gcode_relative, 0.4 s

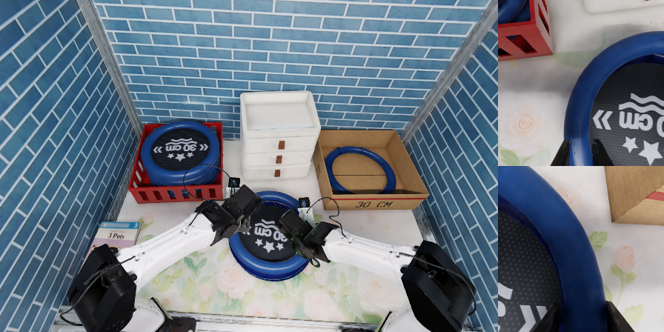R 298 -126 83, 60 -25 -76, 0 -95 31, 35. L 301 120 148, 55 -1 -84, -1 -100 1, 16. Camera -76 72 885, 62 1 -79, 5 -100 3

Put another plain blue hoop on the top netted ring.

T1 G91 G1 X0.3 Y0.5 Z0.4 A0.0 B0.0 C0.0 S23.5
T2 G91 G1 X0.0 Y-0.2 Z0.9 A-0.2 B-0.1 C-0.3 S16.0
